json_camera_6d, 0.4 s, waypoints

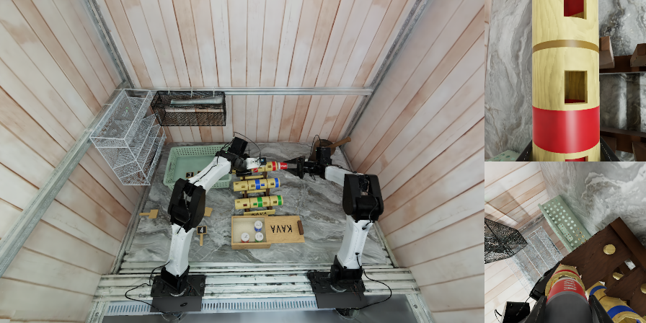R 218 21 987, -89 -6 44, 5 97 24, 34. L 35 34 977, 43 20 88, 9 96 -26, 46. Camera 904, 0 -63 -77
{"right": {"position": [0.218, 0.021, 0.987], "rotation": [0.445, -0.242, 0.862, 0.053, 0.968, 0.244], "gripper": 0.034}, "left": {"position": [0.035, 0.034, 0.977], "rotation": [0.898, -0.195, -0.395, 0.095, 0.961, -0.260], "gripper": 0.046}}

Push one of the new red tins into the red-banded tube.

{"right": {"position": [0.209, 0.018, 0.984], "rotation": [0.439, -0.254, 0.862, 0.058, 0.965, 0.255], "gripper": 0.023}, "left": {"position": [0.035, 0.033, 0.977], "rotation": [0.898, -0.194, -0.395, 0.094, 0.962, -0.258], "gripper": 0.034}}
